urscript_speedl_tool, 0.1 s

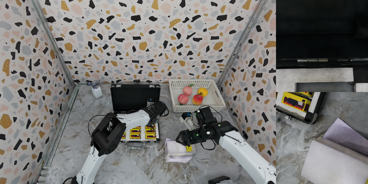R 224 732 344, -45 86 22, 86 36 35, 59. L 74 830 544, -1 79 61, 100 1 0, 60. Camera 873, 0 74 67, 100 0 0

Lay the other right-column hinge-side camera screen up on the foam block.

speedl(in_tool([0.034, -0.058, 0.025, 0.63, 0.45, -0.40]), a=5) # right
rq_move(94) # right
speedl(in_tool([-0.050, -0.023, -0.184, -0.81, -0.29, -0.85]), a=5) # left
rq_move(129) # left
